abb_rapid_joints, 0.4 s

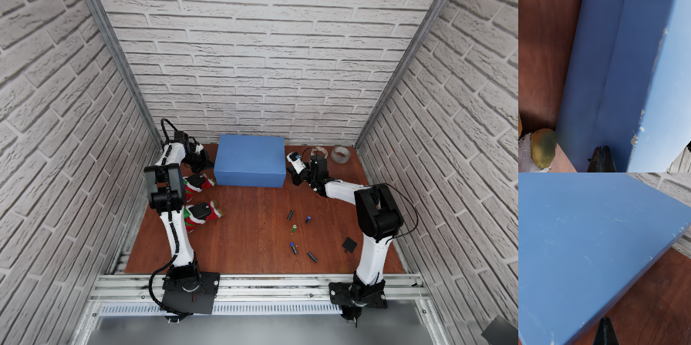R joints 21 116 70 16 -22 -19, 494 -49 109, 62 63 -47, 75 -65 12, 0. L joints 15 125 102 -53 40 -14, 484 316 106, 35 -58 -74, 26 -69 67, 0. Camera -135 83 886, 61 1 -79, 7 -100 4
T_ROB_R: MoveAbsJ [21.3,116.4,70.5,16.2,-21.6,-19.4], vmax, fine, tool0;
T_ROB_R: g_MoveTo 0.0;
T_ROB_L: MoveAbsJ [14.6,124.7,102.0,-52.8,40.4,-14.2], vmax, fine, tool0;
T_ROB_L: g_MoveTo 0.0;

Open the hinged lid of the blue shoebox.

T_ROB_R: MoveAbsJ [23.3,116.6,71.5,16.7,-21.9,-18.3], vmax, fine, tool0;
T_ROB_L: MoveAbsJ [12.9,122.7,100.5,-51.7,41.9,-16.8], vmax, fine, tool0;
